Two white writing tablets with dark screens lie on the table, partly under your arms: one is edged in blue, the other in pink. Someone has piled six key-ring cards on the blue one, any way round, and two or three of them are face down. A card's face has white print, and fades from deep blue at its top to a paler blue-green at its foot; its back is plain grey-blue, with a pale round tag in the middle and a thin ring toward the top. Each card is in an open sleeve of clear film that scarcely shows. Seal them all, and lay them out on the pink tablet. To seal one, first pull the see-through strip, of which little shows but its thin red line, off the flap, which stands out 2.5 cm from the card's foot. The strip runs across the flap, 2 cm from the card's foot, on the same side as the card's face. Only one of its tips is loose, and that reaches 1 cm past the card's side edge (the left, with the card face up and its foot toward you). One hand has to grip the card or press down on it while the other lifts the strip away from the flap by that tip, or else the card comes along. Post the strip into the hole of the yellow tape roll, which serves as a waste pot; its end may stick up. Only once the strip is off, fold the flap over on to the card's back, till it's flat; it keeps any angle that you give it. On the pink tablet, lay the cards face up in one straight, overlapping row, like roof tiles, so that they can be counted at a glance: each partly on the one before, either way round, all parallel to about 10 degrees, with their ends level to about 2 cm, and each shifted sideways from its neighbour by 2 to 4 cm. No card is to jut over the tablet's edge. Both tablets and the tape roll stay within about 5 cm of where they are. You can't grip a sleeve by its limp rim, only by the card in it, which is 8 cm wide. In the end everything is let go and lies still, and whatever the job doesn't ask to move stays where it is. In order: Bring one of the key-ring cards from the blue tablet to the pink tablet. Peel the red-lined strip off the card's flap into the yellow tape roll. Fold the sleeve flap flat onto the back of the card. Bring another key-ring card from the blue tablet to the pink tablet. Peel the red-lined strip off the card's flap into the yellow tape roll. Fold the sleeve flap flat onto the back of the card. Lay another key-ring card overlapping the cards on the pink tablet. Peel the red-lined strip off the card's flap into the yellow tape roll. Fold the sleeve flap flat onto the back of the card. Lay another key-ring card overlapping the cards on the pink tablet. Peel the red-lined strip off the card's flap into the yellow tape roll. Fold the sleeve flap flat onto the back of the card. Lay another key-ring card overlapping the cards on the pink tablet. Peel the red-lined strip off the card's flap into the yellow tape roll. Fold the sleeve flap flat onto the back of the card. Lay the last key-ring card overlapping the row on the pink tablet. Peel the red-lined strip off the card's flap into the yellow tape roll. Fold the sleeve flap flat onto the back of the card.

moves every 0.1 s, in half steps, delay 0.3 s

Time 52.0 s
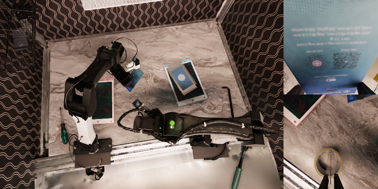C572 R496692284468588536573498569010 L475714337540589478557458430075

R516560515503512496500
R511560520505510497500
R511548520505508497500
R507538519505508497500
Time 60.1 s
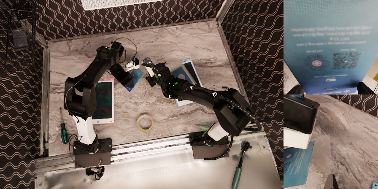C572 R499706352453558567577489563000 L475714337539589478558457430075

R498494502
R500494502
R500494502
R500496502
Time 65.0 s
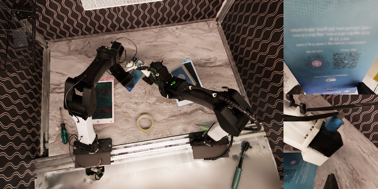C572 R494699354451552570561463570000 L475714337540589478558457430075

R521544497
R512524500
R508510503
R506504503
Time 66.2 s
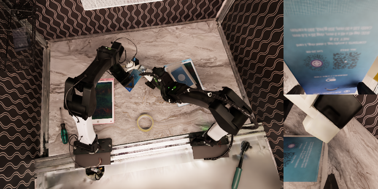C572 R498708351453553571560461570000 L474714337539589478558457430075

R478516472
R480510476497496504500
R483504483
R484492489
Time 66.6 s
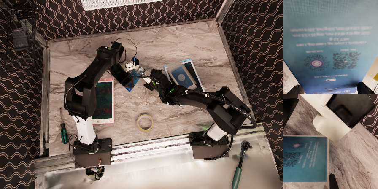C572 R496709350454552572561460568000 L474714337539589478558458430075

R479484491497500506500
R481484491497500506500
R485484495
R488488496
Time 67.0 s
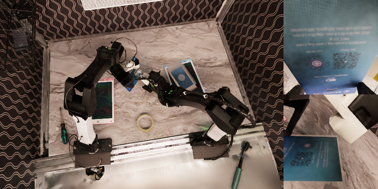C572 R494710348453553570559460570000 L474714337539590479558458430075

R490488498
R490488498
R490488498
R492488499
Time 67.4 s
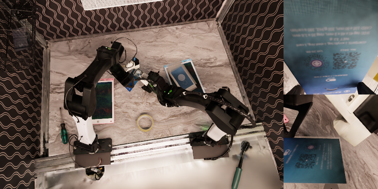C572 R493710347452553570559461570000 L474714337539589478558458430075

R492490499
R494490499
R494490499
R494490499
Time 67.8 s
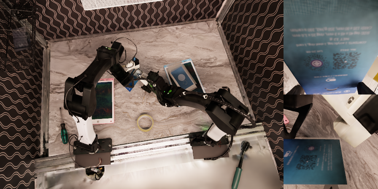C572 R493709347453554570560462570000 L475714337539589478558458430075

R494492499
R496492501
R496492501
R496492501
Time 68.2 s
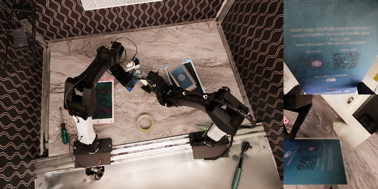C572 R493709347453554570561462570000 L475714337539589478558458430075

R496492501
R496492501
R496492501
R496492501
R496492501
R496492501
R496492499
R496492499
R498494500
R498494500
R498494500
R498494502
R498494502
R498494500
R498494500
R498494500
R519486483
R542476464500502500500
R562472445498502500500
R560492453495504495500 L498504502
R582536469475512482514 L469504501502512511490
R604578483455520468510 L441502499505522519490
R604596484451520464506 L439502498505524519490
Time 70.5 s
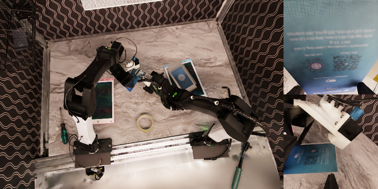C572 R495697342447545572562463569000 L475714337540589478558457431075

R612592494445524463514 L421504499506528523490
R612586498441524462515 L405504499508534528490
R620586499435528461525 L393504499509540532490
R627586494431528460517 L385500497511544534490
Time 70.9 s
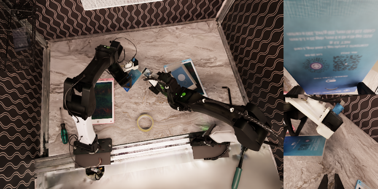C572 R502695340450552569564468570014 L470713337534591477554461425075

R628592484426528458525 L383502497513546534490
R629598478422526457516 L383502495513546534490
R602600468433520461525 L412500492508534528490
R606604460431520462516 L412508494508534528490
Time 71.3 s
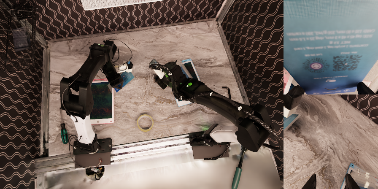C572 R513695345460567563569477568045 L457714337518596477545471415075

R610598459429522462509 L408516495507536530490
R593584463439518466500 L420514493506530525490
R603578466437522465516 L413514500510532526490
R608578457431522464516 L408514505512536528490
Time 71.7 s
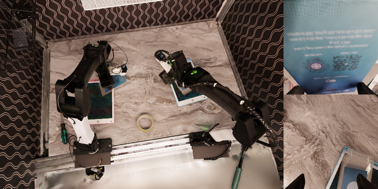C572 R523698348471581551573485566073 L445715336503598480532480407075

R594574457438518470509 L424512504510528524490
R601574454438518468500 L422512508510528524490
R594572444436516469500 L428512508510528524490
R591566450438514470500 L426512506508528524490
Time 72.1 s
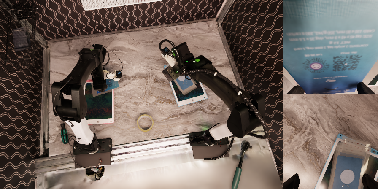C572 R532700351480590538578491562088 L434717335490598483520485403075

R579562448444512473500 L440508506509522520490
R572566441448508473500 L458502509506514513490
R565568438451506476500 L473500506505508509490
R562568443453506478500 L479500505503504507490
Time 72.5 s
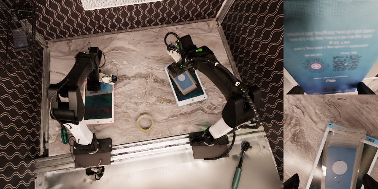C572 R539703353488596527582495557088 L426719335481597488509489401075

R564566446455508478500 L482500501503502507490
R559562447457508479500 L482498499501500506490
R555558446459506479500 L482498497501500506490
R553558446459506481500 L486498498
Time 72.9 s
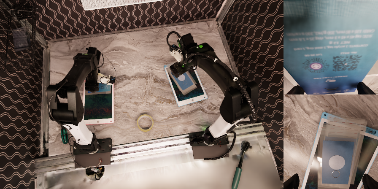C572 R543706353491598519583497555088 L424720336478597491504492400075

R555558446459506481500 L490500496
R553554446460504481500
R547548445462504482500
R544542444464502482500
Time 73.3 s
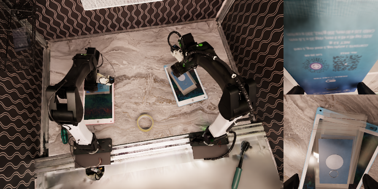C572 R545709353493599515585498553088 L422719336476597491504492400075

R542542444464502482500
R542542442464502482500
R542544442464502482500
R539538446468502485500
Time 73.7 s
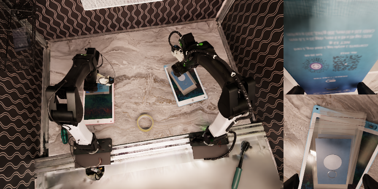C572 R546710354494599514585498553088 L421720336476597492504492400075

R534524451474502486500
R525514457480502489500
R516510464485500492500
R510508473488500496500
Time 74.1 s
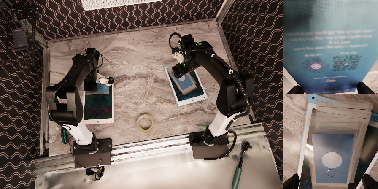C572 R548713351497600507585499552088 L421720336476597492504492400075

R507506485492500497500
R501500494
hold
R497498504
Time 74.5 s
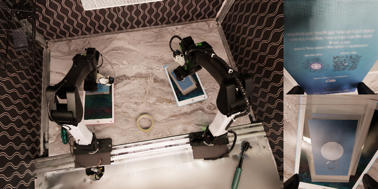C572 R551715347501600499585500552088 L421720336476597492504492400075

R497498506
R497498506
R497498506
R497498506
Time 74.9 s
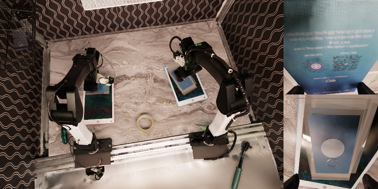C572 R551715346501600498585500552088 L421720336476597492504492400075

R497498506
R497498506
R497496506
R496516510 L504514503499500504490
R496532513 L508526503
R495544515 L512536504499500506490
R498546510 L512540504497498508490
R501538504 L512536504497498508490
R502532500 L510536504497500506490
R502528498 L506534501
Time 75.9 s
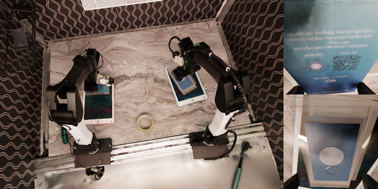C572 R550719348501600499585500552088 L421721336475596492505493400075

R503528496 L506534501
R505530495 L506534501
R505530495 L506534501
R505530493 L506534501495500503490
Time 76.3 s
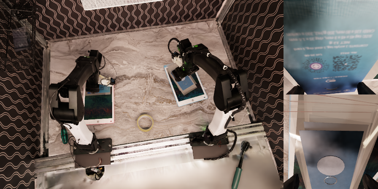C572 R550722349501600500585500552088 L422724336473596493505494400075

R505524493 L506530501495500503490
R505516493 L506524499495500503490
R505512493 L507520497493500503490
R505510493 L507518497493500503490
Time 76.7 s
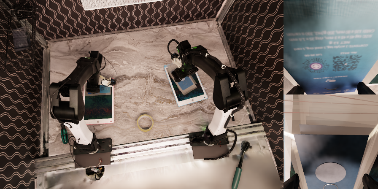C572 R550725349501600499585500552088 L422726336473596493506494400075

R506510491 L507518497493502503490
R506510491 L507518497493502503490
R505508493 L506514499
R503504496 L504506501
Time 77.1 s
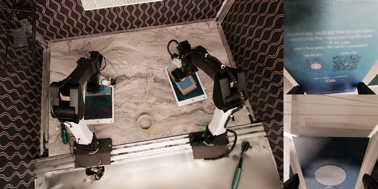C572 R550726350501600500585499552088 L422727336473596492506494400075

R502504498
hold
hold
hold
